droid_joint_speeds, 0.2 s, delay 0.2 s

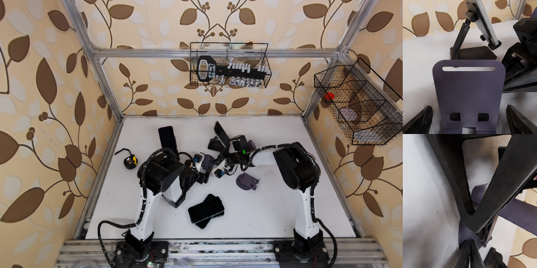R joints 26 124 69 5 -32 -108, 399 6 14, 25 75 -62, 41 50 76, 0. L joints -33 124 31 77 -2 0, 377 66 27, 82 -51 -26, -53 -85 0, 84. Camera -162 77 885, 65 -1 -76, -1 -100 0

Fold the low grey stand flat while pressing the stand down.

[0.00, 0.02, -0.01, -0.01, 0.01, 0.01, 1.00, 0.00, 0.00, 0.00, 0.00, -0.01, 0.00, 0.16]
